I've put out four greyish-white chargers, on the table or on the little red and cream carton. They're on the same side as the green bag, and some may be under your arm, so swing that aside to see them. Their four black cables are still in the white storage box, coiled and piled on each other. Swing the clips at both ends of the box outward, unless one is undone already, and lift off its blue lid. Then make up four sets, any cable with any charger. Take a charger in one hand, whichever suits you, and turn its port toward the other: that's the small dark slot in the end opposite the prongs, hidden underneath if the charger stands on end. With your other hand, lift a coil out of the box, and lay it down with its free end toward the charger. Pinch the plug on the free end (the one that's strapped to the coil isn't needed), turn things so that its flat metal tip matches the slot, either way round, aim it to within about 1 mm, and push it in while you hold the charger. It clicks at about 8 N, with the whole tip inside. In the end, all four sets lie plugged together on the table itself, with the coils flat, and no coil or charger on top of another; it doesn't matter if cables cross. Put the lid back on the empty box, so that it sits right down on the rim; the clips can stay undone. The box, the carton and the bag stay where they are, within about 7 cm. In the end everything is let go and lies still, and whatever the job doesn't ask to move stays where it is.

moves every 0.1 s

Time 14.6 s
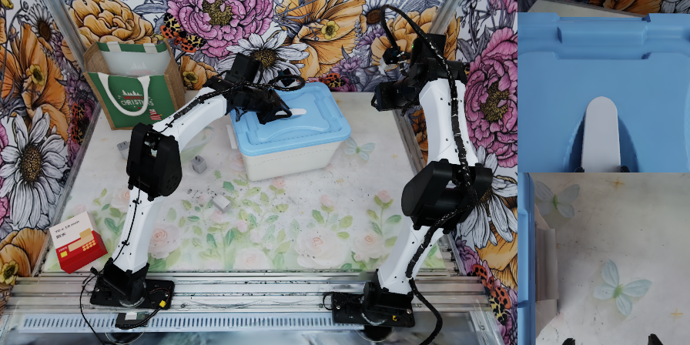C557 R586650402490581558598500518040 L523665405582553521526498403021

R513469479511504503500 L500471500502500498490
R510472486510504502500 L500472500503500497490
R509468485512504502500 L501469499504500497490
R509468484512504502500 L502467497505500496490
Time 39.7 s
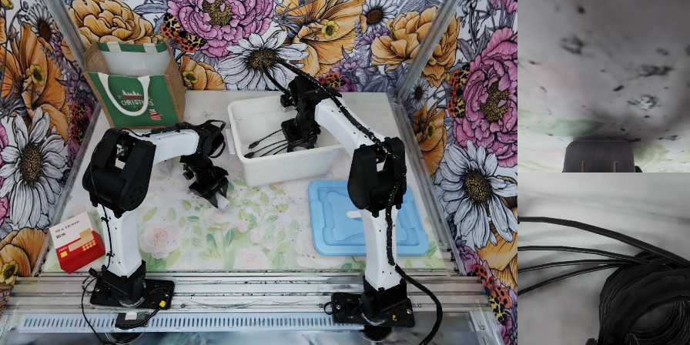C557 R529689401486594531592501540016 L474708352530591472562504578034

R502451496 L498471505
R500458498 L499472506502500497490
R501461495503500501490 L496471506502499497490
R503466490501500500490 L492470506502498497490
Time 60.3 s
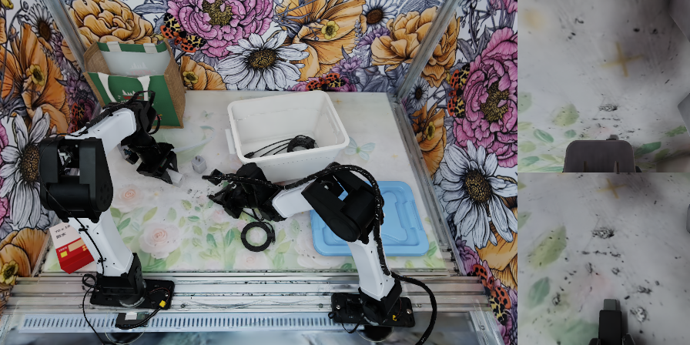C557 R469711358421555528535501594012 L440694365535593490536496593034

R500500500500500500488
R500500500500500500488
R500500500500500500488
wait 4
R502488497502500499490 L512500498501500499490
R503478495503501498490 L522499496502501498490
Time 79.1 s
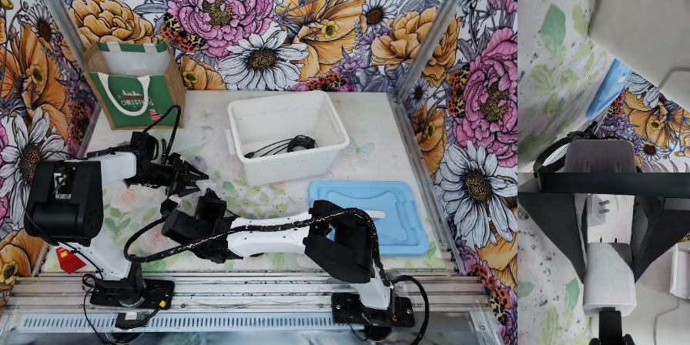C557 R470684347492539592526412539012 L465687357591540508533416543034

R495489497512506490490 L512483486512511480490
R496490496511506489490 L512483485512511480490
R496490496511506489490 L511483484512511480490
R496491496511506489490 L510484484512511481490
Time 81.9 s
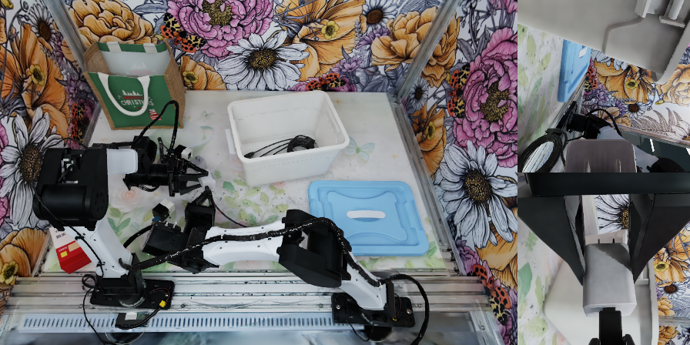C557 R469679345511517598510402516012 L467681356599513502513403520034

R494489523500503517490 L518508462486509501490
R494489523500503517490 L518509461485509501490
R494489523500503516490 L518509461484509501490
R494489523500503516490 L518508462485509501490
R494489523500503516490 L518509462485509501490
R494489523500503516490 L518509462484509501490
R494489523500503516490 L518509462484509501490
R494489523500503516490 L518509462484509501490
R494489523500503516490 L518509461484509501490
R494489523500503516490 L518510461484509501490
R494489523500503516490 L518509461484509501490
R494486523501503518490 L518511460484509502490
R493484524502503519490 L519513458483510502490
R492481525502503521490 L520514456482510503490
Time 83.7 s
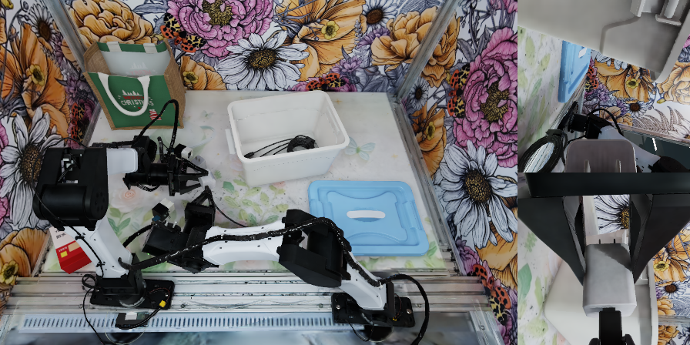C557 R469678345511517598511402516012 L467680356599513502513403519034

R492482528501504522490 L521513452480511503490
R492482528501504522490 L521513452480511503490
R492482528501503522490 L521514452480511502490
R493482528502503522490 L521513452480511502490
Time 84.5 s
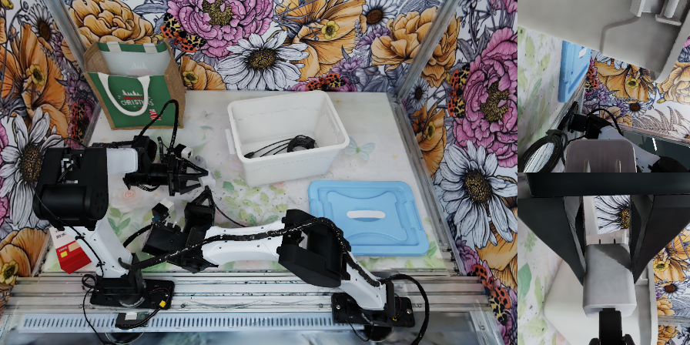C557 R469678345511517598510402516012 L467680356599513502513403519034

R494478531503505524490 L522516449479511503490
R495474533504506526490 L522518446477512504490
R495474533504506526490 L522518446478512504490
R495475533504505526490 L522517447478512505490
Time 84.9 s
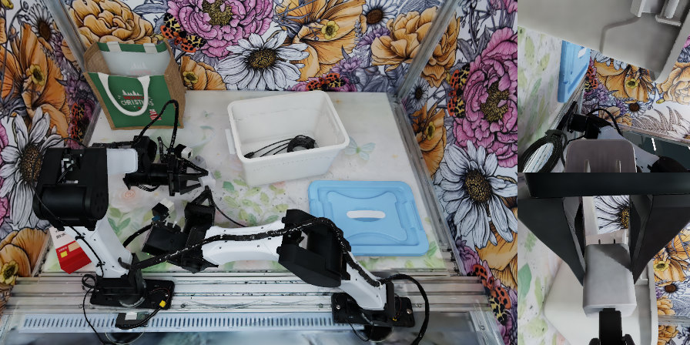C557 R469678345511517598511402516012 L467680356599513502512403519034

R494478530503504524490 L521515450479511504490
R492482528502503522490 L521513452480511503490
R492482526502503521490 L520514455481510503490
R493482524502503521490 L519514457483510503490
R495490522500502516490 L517509462484508501490
R497499519498502511490 L515504468486507499490
R498502515498501508490 L512503474489506499490
R499504511497500505490 L510501479492505499490
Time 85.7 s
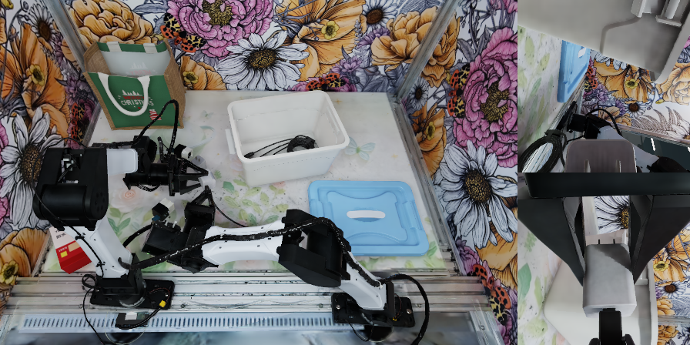C557 R469678345511517598511402516012 L467680356599513502512403519034

R499505510497500504490 L509502480492504499490
R500505507498500502490 L508503483493503499490
R500505505498499501490 L506503486494503500490
R500504503 L505503488496502500490
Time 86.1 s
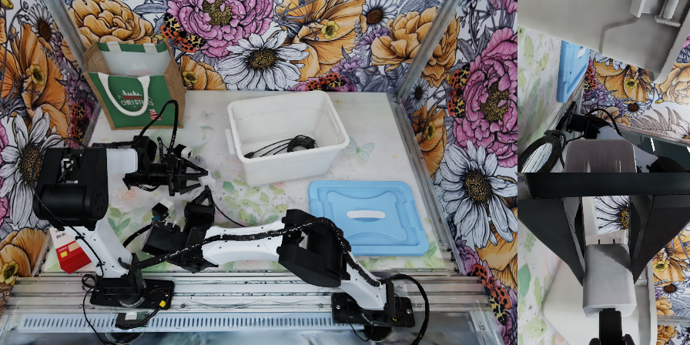C557 R469678345511517598510402516012 L467680356599513502512403520034

R500504500499499500490 L504503491498502501490
R501504499 L504504492499502501490
R501504497499499498490 L503504495500501501490
R502504497499499497490 L502504497501501502490
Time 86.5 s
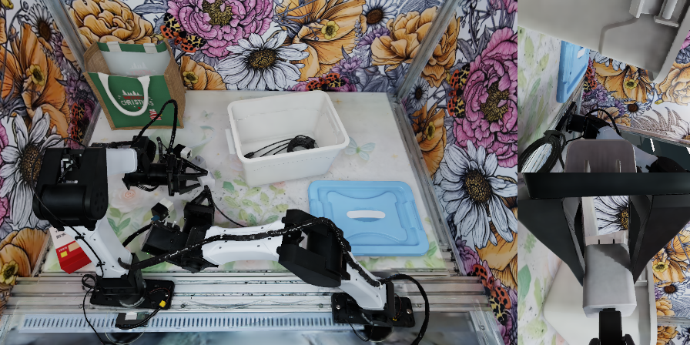C557 R469678345511517598511402516012 L467680356599513502512403520034

R502504497499499497490 L502504497
R502504497499499497490 L503504497
R503504497499499497490 L503504497
R503504498499499497490 L503504497
R503505498499499497490 L503504497
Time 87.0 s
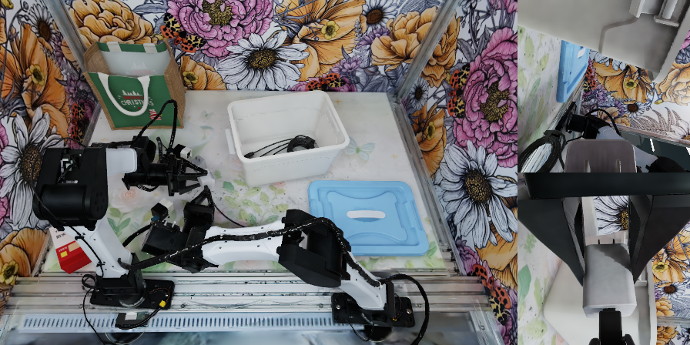C557 R468678345511517598510402516012 L466680356599512502512403520034

R503505498499499497490 L503504497
R503505498 L503504497
R503505497 L503504497
R502503502499500500490 L504502495499501500490
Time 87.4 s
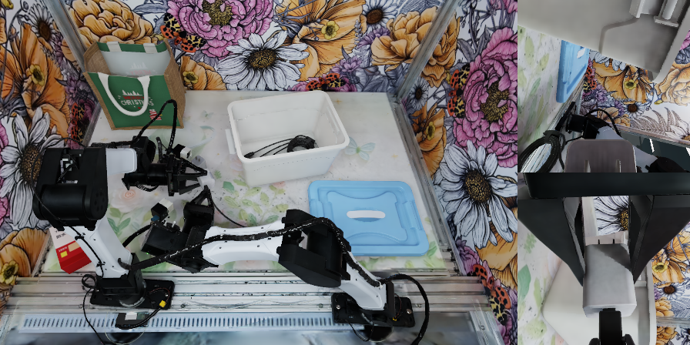C557 R468678345511517598510402516012 L466680356599512502512403520034

R500501507499501503490 L504500493497502499490
R497502502499498503490 L500501488497500499490
R493503496499495503490 L497501483497497499490
R491504490498493503490 L494502478497496500490
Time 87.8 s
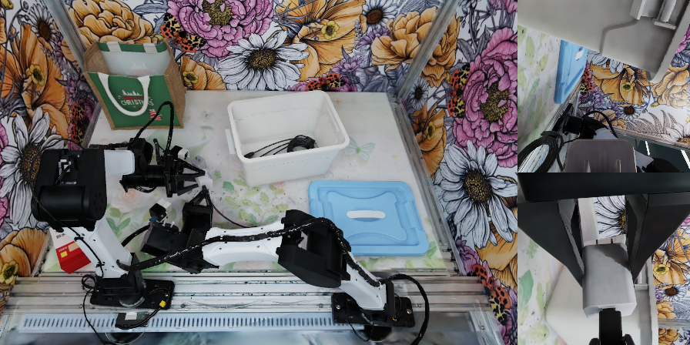C557 R467679344509516598512402515012 L464681355599511506510403522034

R492503488498492502490 L495501474498495501490
R492500488497491502490 L495499477499496501490
R491501488496490503490 L495499477499495501490
R490502489496490503490 L495500478498495501490
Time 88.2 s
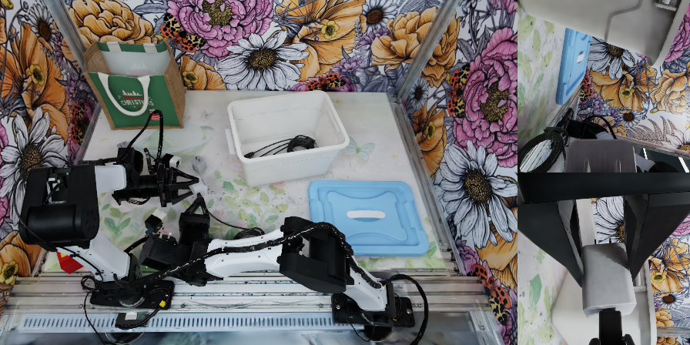C557 R464679339503514599512402513012 L461680350598512513509403522034

R489503488495489502490 L494502477498495501490
R489503489495488502490 L494502478497495501490
R488504488494487501490 L493503478497495501490
R489504488494487501490 L493504477497494502490
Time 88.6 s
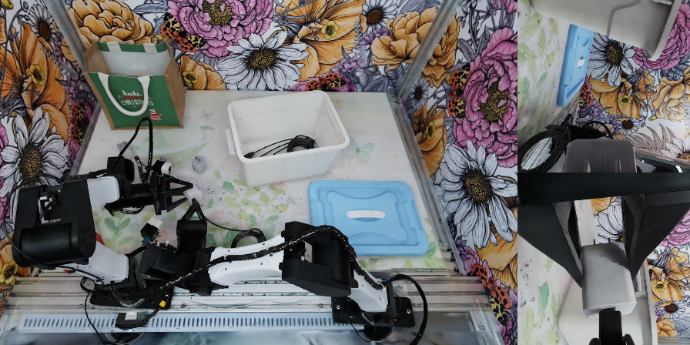C557 R462679335496513599513402514012 L458680346597512520508403523034

R489505489494488500490 L494504478497495502490
R491505491495489500490 L496505480497496502490
R493505495494490499490 L500505484497498501490
R494506495494490499490 L500506484496499501490
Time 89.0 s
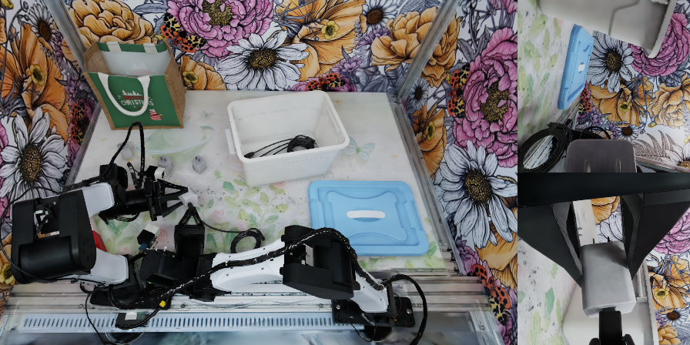C557 R460679332492513599514402514012 L455680343596513525507403523034

R494506495494490498490 L500506483497498502490
R492506493494489499490 L499506483496498502490
R492505493494489499490 L498506482497498502490
R493506494494489498490 L500507484496499502490
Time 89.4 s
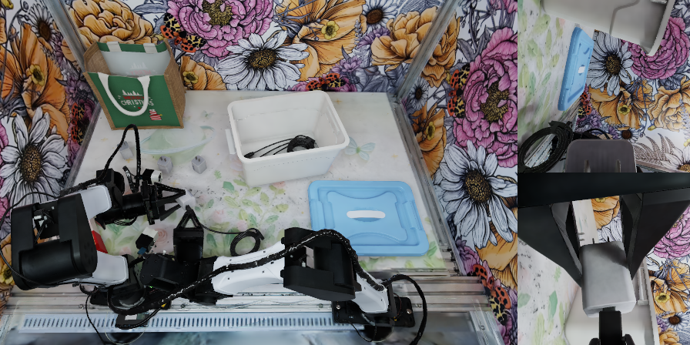C557 R459679331488513598515402514012 L454680341595513528506403523034

R494506497494490498490 L502507486497500502490
R495506498494491497490 L503507488497500502490
R495506499494492497490 L503507489496500502490
R495506499494492497490 L503507489496501502490
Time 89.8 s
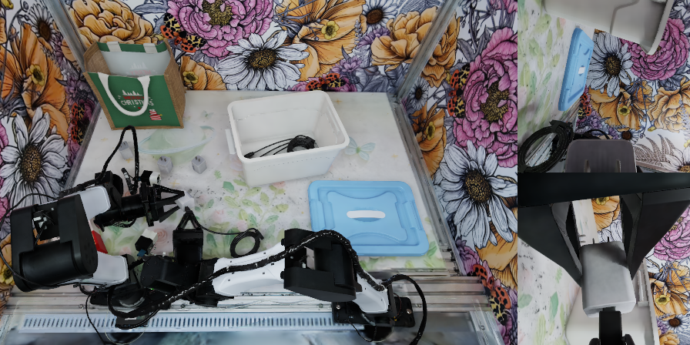C557 R458679330487513598514402514012 L454680340595513529506403523034

R496506499494492498490 L504507490496501502490
R496506499494492498490 L504507490496501502490
R496506499494492498490 L504507490496501502490
R496506499494492497490 L504507490496501502490
R497503501496495500490 L503504493497501501490
R498500503499499502490 L502501496498501499490
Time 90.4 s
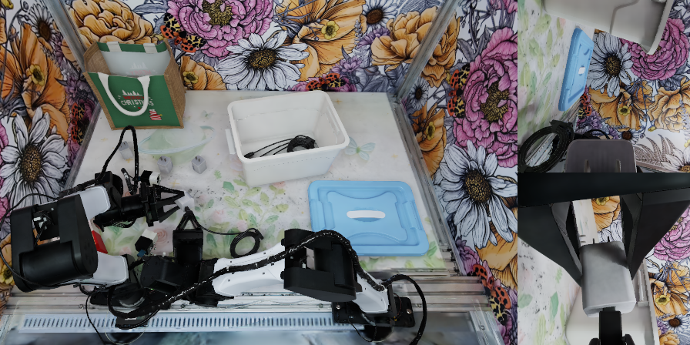C557 R458679330487513598515402514012 L454680340595513529506403523034

R494499508497497504490 L506503490495502499490
R490499512496496506490 L509505484492504498490
R486500516494493507490 L512508478489505499490
R482499521493492509490 L515510472486506499490
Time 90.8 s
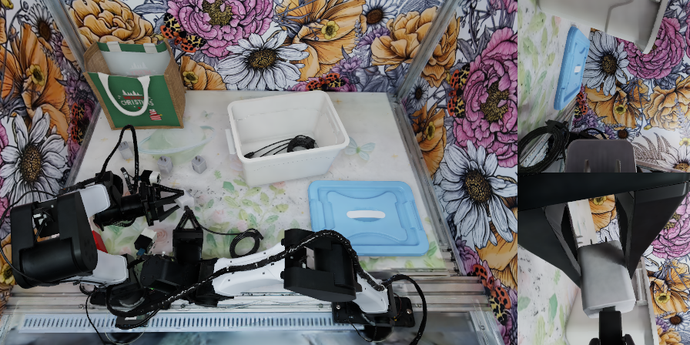C557 R458678330488512599517402514012 L454679340595511529504403523034

R477498521492489510490 L517512468484507499490
R472497521491487512490 L519514464483508499490
R471496522490486513490 L519514463482508499490
R470496523490486513490 L520514461481508499490
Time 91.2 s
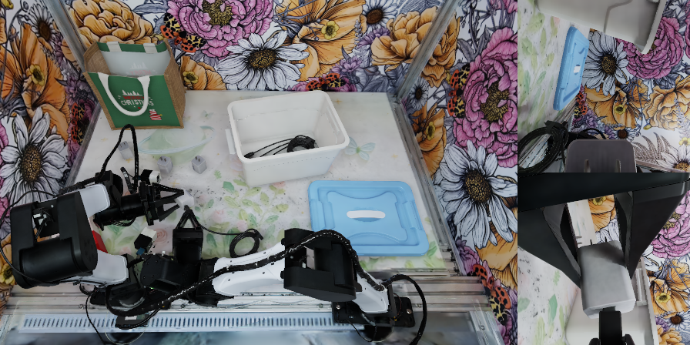C557 R458678330488511599518403513012 L454679341595511529504403523034

R470491525490486515490 L520517459480509500490
R470487528491487517490 L521519456478510501490
R468486530490486519490 L523520452476510501490
R465484533490484520490 L525521448473511500490
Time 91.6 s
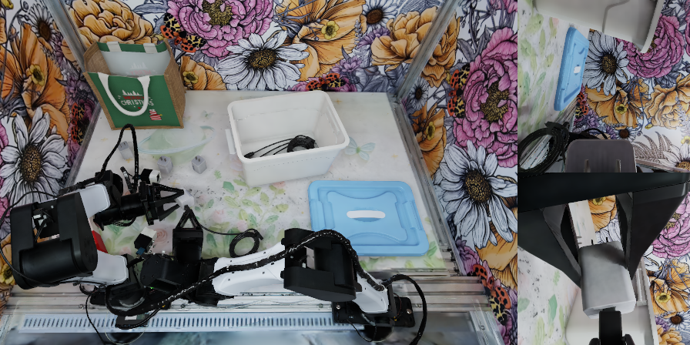C557 R458678330488511599518403513012 L454679341595511529505402521034

R461483532489482522490 L525522446472512500490
R457481530489480523490 L525523444470512500490
R458481530489480523490 L525523443469512500490
R458481530489481523490 L525523443468512500490
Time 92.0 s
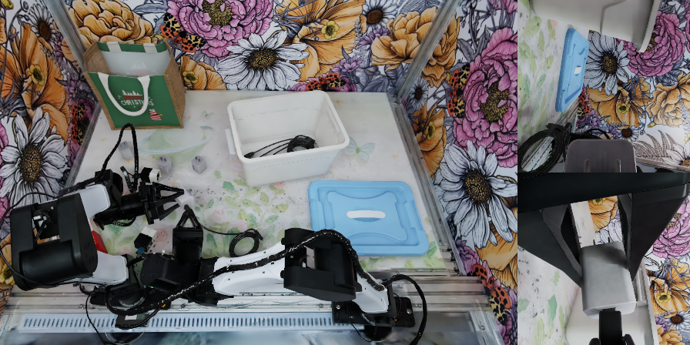C557 R458677331488511599518403513012 L454678341595511529506402518034

R462483531489483521490 L524523446469511500490
R465485531490484520490 L523522448469510500490
R468486529490485518490 L522522452471509500490
R470488525491487517490 L520521456473508500490
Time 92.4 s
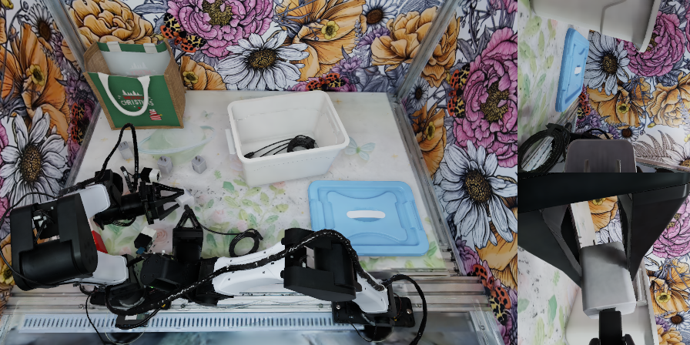C557 R458677331488511599518403513012 L454679341595511529506402519034

R470492523491486514490 L519518459475508499490
R470497521490486512490 L519516461477507498490
R472497520490486512490 L518515463478507498490
R473498518491487511490 L517515465479507499490
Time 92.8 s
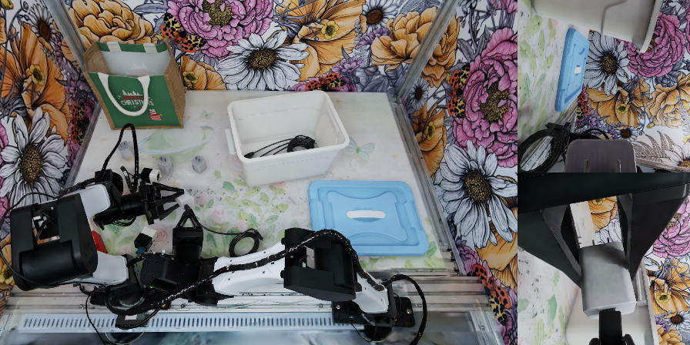C557 R458677331488511599518403513012 L454679341595511529505402519034

R478499517492489509490 L515514469481506499490
R483501517493491507490 L513513473483505499490
R486502513494493504490 L510511478486503499490
R489503509495494503490 L508511482488503500490
R490503508495494502490 L508511483488502500490
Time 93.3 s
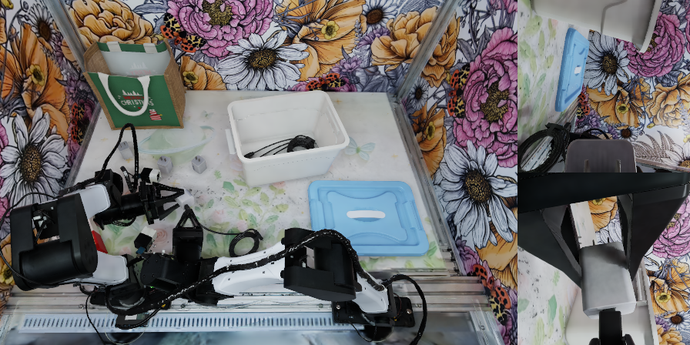C557 R458677331488511599518403513012 L454679341595511529505402519034

R492504506496495501490 L506510486490502500490
R494504504496496500490 L505509488491501501490
R496504502497496499490 L503508490493501501490
R497505501498497498490 L502508493494500502490
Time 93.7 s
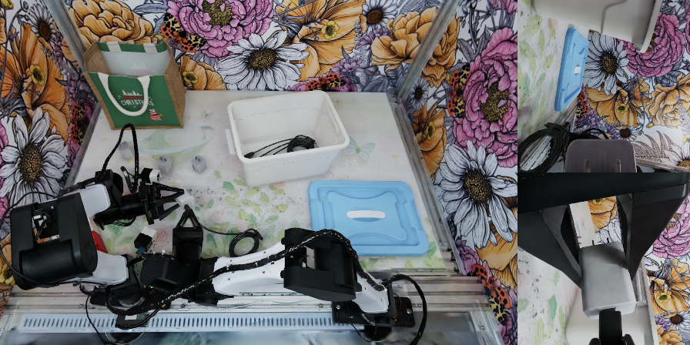C557 R458677331488511599518403513012 L454679341595511529505402520034

R498505500498497497490 L502508494495500502490
R499505499498498497490 L501507496496499502490
R500505498498498496490 L500506497498499502490
R501506499498498496490 L500506497499499503490
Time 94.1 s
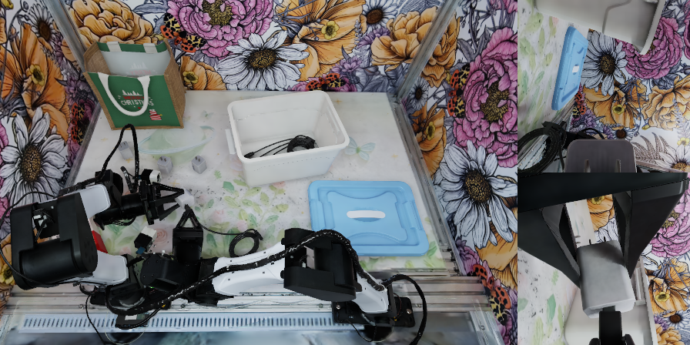C557 R458677330489511599518403513012 L454679341595510529504403524034

R501506500498498496490 L500506497500500503490
R501506500498498496490 L500506497501500504490
R501506500498498496490 L500506497501500504490
R501506500498498496490 L500506497501500504490
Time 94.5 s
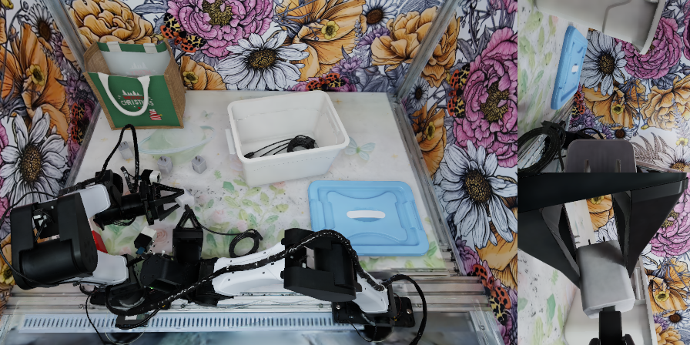C557 R459677330489511599518403513012 L454679341595510529503403524034

R501506500498498496490 L500506497501500504490
R501506501498498496490 L500506498501500504490
R500506501498498496490 L500507498501500504490
R493501508496495497490 L498504499497499502490
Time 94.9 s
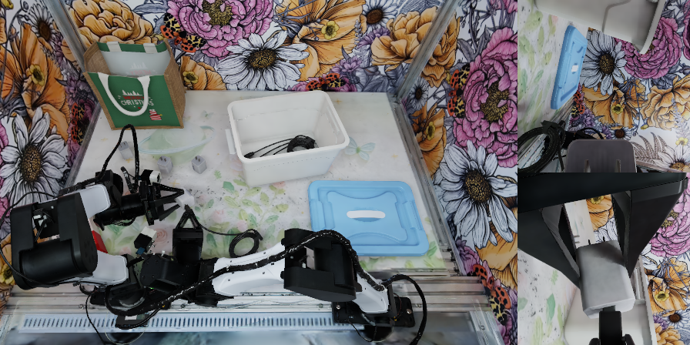C557 R459677330489511599518402513012 L454679341595510529503403524034

R487495514494492499490 L496501499493499500490
R482494516493488496490 L492500503493497500490
R480495517491486494490 L490500505495497501490
R479497515490484491490 L490500504496496502490
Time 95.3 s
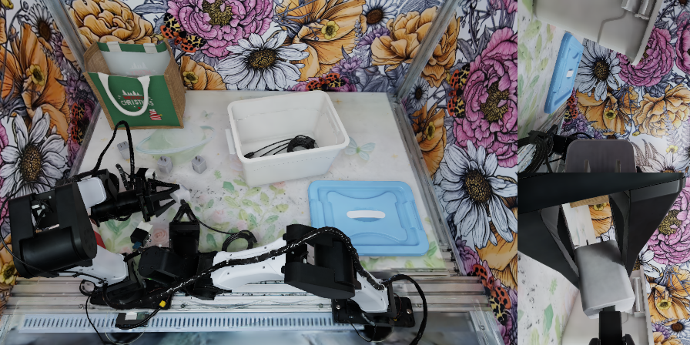C557 R455675334485513598517403516012 L450677344594510532500404529034

R480497514490483489490 L490500504496496502490
R479499513489481487490 L491500504496496502490
R479500513488480486490 L491501504495497501490
R479501512488480486490 L491501504494497501490
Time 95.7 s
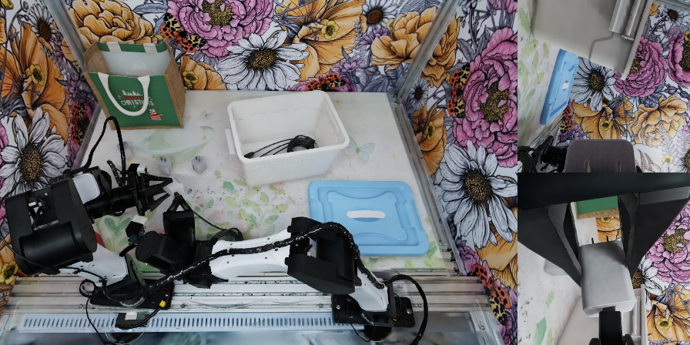C557 R451673338479519596508403521012 L446675348592510538498404529034

R479503511488480486490 L492501503493497501490
R483505505489482489490 L496501499494498501490
R484508501490483492490 L504503492492501500490
R484511499490484496490 L509503488491502499490
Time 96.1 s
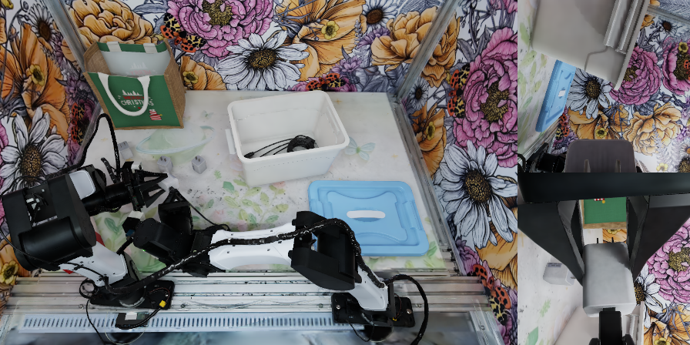C557 R449672341475525594500403525012 L443675350590510541497405530034

R482512498490484498490 L511503486490503498490
R479513498489483499490 L513503484489504497490
R477514497489482500490 L515502481489504497490
R474515497488481502490 L517502479487505496490
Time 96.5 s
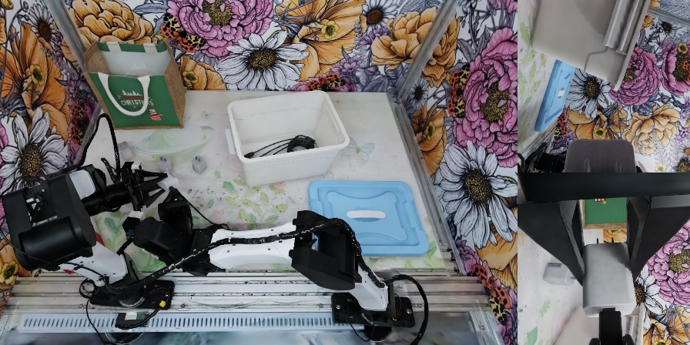C557 R449672341474525593499403526012 L443675350590510542496405530034

R474515497488481502490 L517502479487505496490
R474515497489481502490 L517502479487505496490
R474515497489481502490 L517502479487505496490
R474515497489481502490 L517502479487505496490
R474515497488481502490 L517502479487505496490
R474515497488481502490 L517502479487505496490
R474515497489481502490 L517502479487505496490
R474515497489481502490 L517502479487505496490
R474515497488481502490 L517502479487505496490
R474515497488481502490 L517502479487505496490
R474515497488481502490 L517502479487505496490
R472517498487479502490 L519501477486505495490
R471518498486477502490 L521501474484506494490
R470520498485476502490 L522501472483506494490
